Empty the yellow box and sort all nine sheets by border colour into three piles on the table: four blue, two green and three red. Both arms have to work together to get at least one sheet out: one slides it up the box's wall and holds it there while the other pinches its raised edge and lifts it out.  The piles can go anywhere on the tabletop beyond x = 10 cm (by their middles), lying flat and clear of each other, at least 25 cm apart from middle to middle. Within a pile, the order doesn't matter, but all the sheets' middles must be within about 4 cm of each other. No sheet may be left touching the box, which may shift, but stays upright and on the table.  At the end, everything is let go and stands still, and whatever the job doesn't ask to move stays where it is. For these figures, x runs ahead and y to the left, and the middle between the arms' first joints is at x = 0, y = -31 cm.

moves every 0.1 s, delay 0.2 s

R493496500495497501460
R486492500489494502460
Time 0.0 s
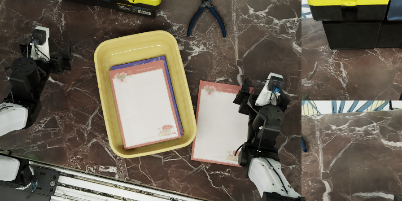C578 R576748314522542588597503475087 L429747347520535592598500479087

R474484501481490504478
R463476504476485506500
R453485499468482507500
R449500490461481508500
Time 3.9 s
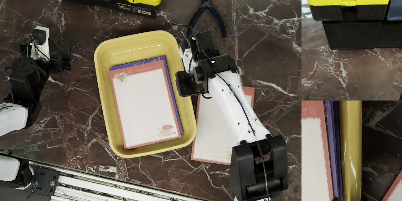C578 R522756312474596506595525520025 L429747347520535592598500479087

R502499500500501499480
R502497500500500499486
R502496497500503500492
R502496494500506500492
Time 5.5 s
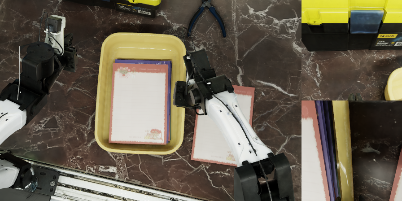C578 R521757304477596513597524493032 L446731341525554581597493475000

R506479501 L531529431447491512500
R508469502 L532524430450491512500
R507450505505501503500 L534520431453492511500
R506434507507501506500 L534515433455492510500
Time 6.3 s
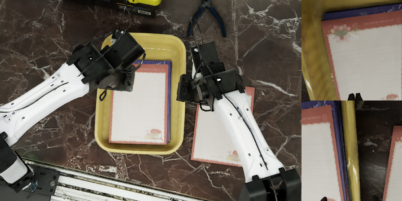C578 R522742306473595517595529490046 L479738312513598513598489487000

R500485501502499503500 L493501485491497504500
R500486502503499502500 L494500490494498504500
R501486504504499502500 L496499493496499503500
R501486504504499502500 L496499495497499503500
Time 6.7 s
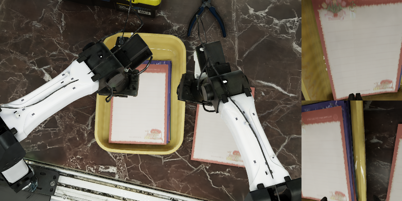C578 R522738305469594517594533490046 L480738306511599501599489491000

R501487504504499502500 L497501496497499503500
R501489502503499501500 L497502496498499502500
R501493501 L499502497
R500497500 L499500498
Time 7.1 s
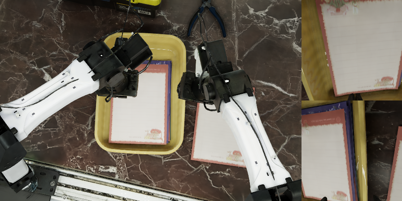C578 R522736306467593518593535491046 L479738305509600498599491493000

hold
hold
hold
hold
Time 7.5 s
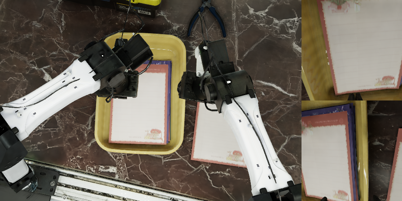C578 R522735306467592520593535492046 L479738305508600498599491493000

L500511501
L501522501
L502543502500499500500
L505558505501498499500
L508563507502497498500
L510562509503498497500
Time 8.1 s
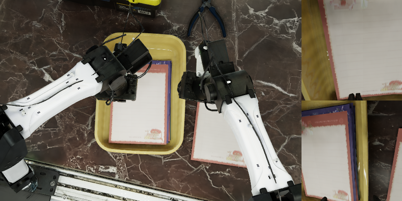C578 R522735306467592519593535492046 L477746303506600496600494494000

L512551510504498495500
L512542510505499495500
L511526510505499495500
L509515508504500496500
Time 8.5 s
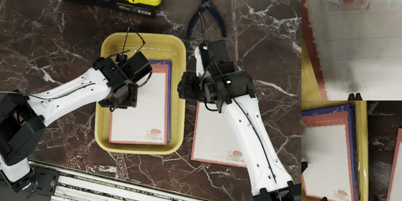C578 R522735306467592519593535492046 L477765303505600494600495496000

L503515504
L500515502
R498508501 L505515500500500498500
R497515502 L510515499499500496500
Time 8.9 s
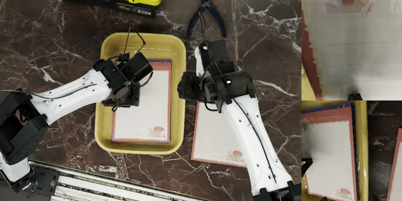C578 R522735306467592519593535492046 L480766305509600498599491496000

R493527505500499500500 L516515499499500493500
R491538506 L520515497498500491500
R491538507499498500500 L523515496498500490500
R490535507 L523515496497500490500
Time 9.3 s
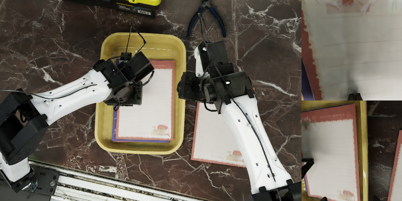C578 R521738307467592520593535493046 L483766306515599499599485496000

R491522505 L525515495497500489500
R493513503 L527515495497500489500
R494508501 L528516494497500488500
R495508499 L529516494497501488500
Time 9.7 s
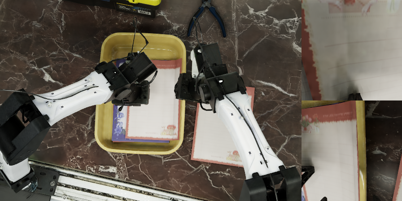C578 R520746308467592519593535493046 L491766306527596499596473496000

R496508498 L524516495497500490500
R496509497 L520516496497500492500
R496508497 L510516496498500496500
R498507497 L503516496
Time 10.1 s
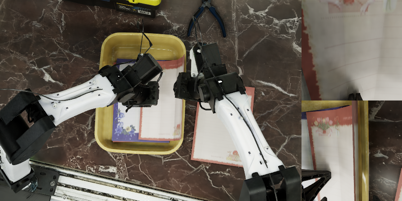C578 R520746309466592521593536494046 L500766305541591498591459496000

R499504499 L498516496
L496516496498500502500
L495516496498500503500
L495516497498500503500
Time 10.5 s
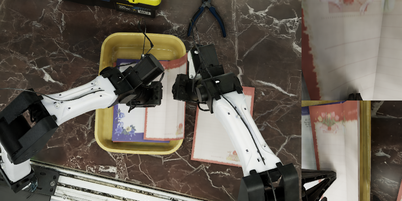C578 R519748308467592519593535494046 L503766305545589498589455496000

L494516497498500504500
L492515496498500504500
L491515496498500505500
L490515496498500506500
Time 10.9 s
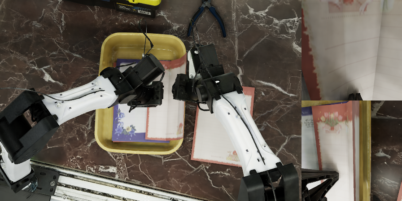C578 R519748308466592519593535494046 L505766305547588498588453496000

L489515496498500506500
L489515496498500506500
R499502500500500500460 L489515496498499506500
R499504500500499500460 L489515496498499506500
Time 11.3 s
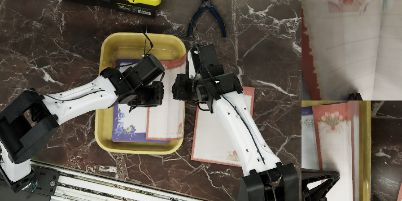C578 R519748308466592519593535494046 L505766305548588498588452496000

R498506500500499500475 L489515496498499506500
R498507500 L489515496498500506500
R497507500 L489510495498500506500
R498508500 L489505495498500506500
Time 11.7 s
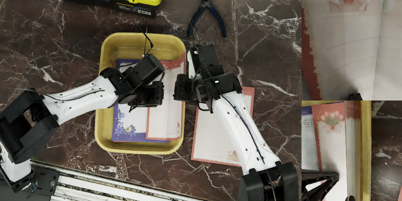C578 R519749308466592519593535495000 L505766305548588498588452496000

R502499499500500500500 L488493496498500506500
R507490499500501501500 L489479497498500506500
R516470499500501505500 L477470499499499512500
R523450498500500509500 L468461502500499517500
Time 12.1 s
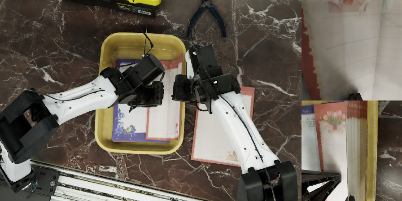C578 R517750308465592519593537495000 L504766305547588497588453496000

R534429499502500514500 L457456507502500522500
R538416498505498518500 L449452510504501525500
R535424492505496518500 L450456510505502523500
R530437487503495518500 L451462509505501521500
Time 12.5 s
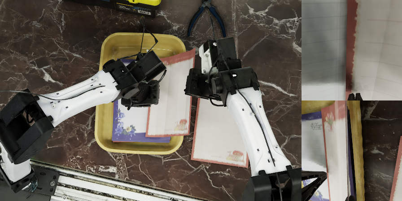C578 R526739310458589519589545490000 L497761304529596493596471498000

R514461484500494512500 L464470506504501514500
R502476485500493508500 L477475505504501508500
R496486488500494504500 L488478506504501502500
R495490492501495503500 L495478508504501499500
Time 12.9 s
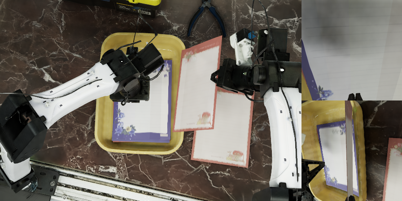C578 R537723310446581522581557490000 L486755305509599494600491497000

R497490496502497502500 L498478509505501497500
R498490497503497502500 L500478510505501496500
R499490499503498501500 L500481509505501497500
R500492500 L500486506503501497500
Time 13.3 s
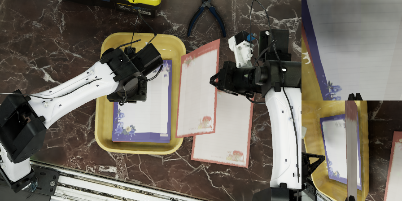C578 R536722308443580519580559492000 L483753305506600494600494497000

R500494500 L500494502
R501496499
R501497499 L500503499
R501497499 L500503499
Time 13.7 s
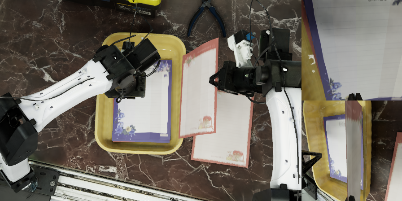C578 R535721308442579519580560494000 L484749307509600498600491496000

R500498499 L500503499
L500503499
L500503499
L500503499
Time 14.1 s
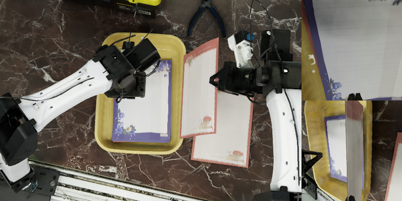C578 R535720308442579520580560495000 L484749307509600498599491495000

L500503499
L500503499
L500503499
L500503499
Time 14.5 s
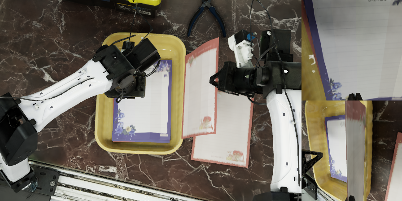C578 R535719308442579520580560495000 L484749307509600498599491495000

L500502499
hold
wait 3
R506506492499502500500 L499512502
R513510484499503500500 L498523503
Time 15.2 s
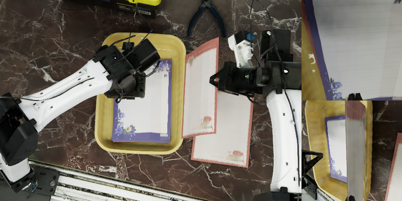C578 R535719308442579520580560495000 L483749307509600498600491496000

R524518470499506500500 L497540504
R533521462501507500500 L498552507
R538532462502506500500 L502553506
R539540468504504500500 L506547506
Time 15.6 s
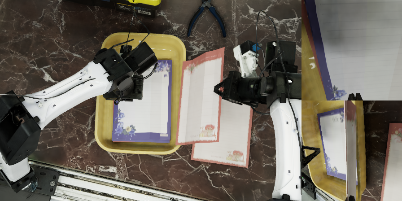C578 R540724301443579521579560489000 L481756306507600496600493496000

R536553482504500500500 L509527507503501497500
R534561491504497500500 L508515506503501497500
R531561499505495499500 L504515503
R530562502505495499500 L501515501
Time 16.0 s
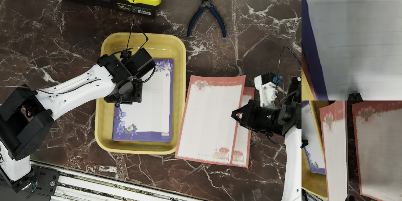C578 R553738289444579525578560481000 L481767307508600496600492496000

R526556503505495499500 L499515500
R524550503506495499500 L498515499
R519539503506496499500 L498515498
R514531502505496500500 L498515498
